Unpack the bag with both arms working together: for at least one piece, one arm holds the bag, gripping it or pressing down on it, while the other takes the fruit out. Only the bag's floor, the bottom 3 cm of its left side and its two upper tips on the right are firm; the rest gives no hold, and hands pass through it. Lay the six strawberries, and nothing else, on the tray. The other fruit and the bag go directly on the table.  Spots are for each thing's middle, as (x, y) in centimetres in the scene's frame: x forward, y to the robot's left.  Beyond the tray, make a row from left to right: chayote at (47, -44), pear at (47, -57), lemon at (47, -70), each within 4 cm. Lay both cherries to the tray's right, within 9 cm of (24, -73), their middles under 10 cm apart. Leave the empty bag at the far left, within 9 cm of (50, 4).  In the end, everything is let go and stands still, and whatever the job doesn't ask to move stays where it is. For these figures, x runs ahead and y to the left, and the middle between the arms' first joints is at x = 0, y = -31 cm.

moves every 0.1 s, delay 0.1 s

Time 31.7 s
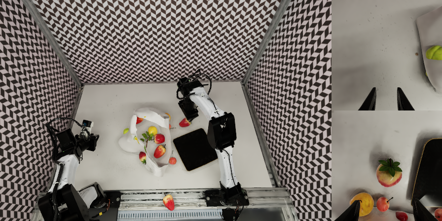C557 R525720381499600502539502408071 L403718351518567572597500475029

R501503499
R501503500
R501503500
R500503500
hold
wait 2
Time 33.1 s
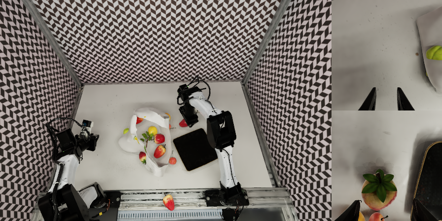C557 R527733378501600496537496407071 L403717351518567572597501475029

R495519510505501502500
R495511508504501502500
R496505506503501501500
R497503504
R498503502
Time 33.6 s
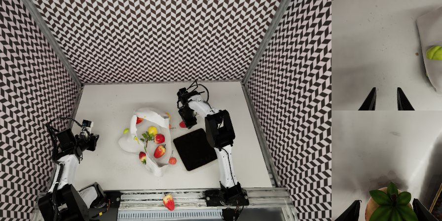C557 R526739380500600500536500407071 L403717351518567572597501475029

R498503501
R498502501
R498501501
hold
hold
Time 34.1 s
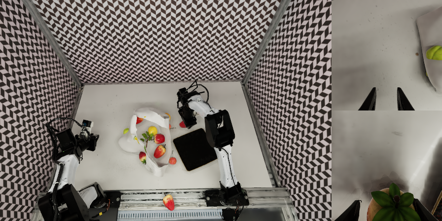C557 R526739380499600500536501407071 L403717351518567572597501475029

hold
hold
hold
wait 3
R501500500500499500460
R501500500500499500460
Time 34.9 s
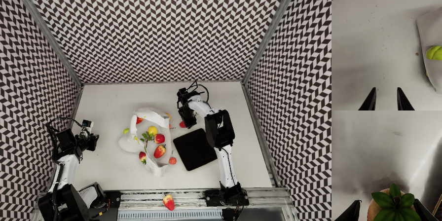C557 R526740380499600500535501406062 L403717351518567572597501475029

R500500500500499500460
R500500499500499500460
R500500499500500500460
R501500499500500500460
R500492500
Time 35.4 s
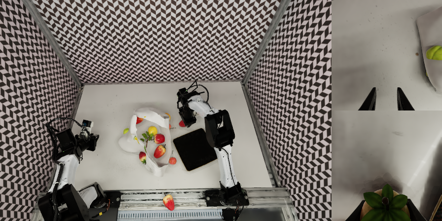C557 R526740380499600500535501406051 L403717351518567572597501475029

R500484500501500500490
R500464500502500501490
R500444500
R501435496504489501490
R502434490505479502490
R507450476504460500490
R509465468503445500490
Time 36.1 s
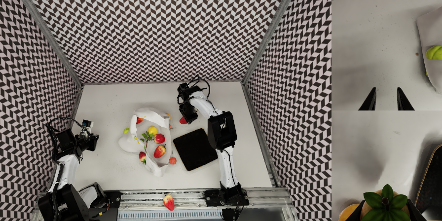C557 R526725379499600502549502413051 L403717351518567572597501475029

R509478459502434499490
R505481459503429499490
R501478460505426501490
R498474461506424503490
R500478465506428503490
